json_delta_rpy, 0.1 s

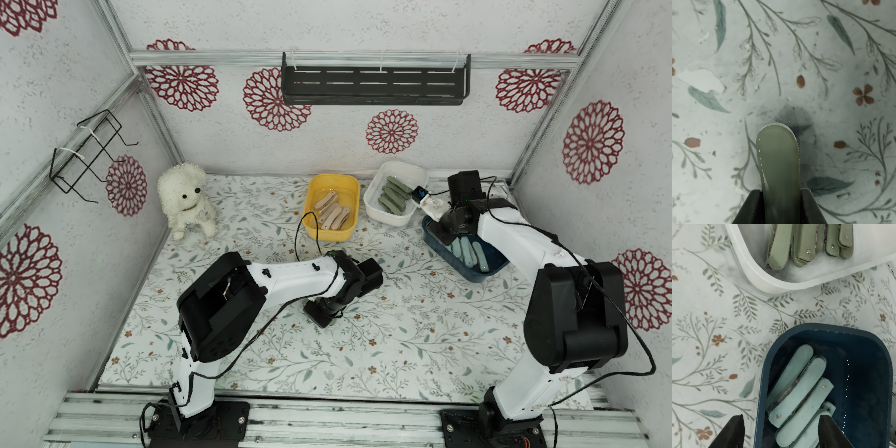R 440 -240 131, 55 8 -83, 64 -68 36, 46. L 242 68 28, 19 31 -93, 81 -59 -3, 22. Camera -102 6 792, 63 3 -77, 3 -100 -1

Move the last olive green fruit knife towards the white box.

{"left": {"position": {"x": 0.5, "y": -1.3, "z": -3.6}, "rotation": {"roll": 0.0, "pitch": 0.0, "yaw": -0.2}, "grip": 0.00}}
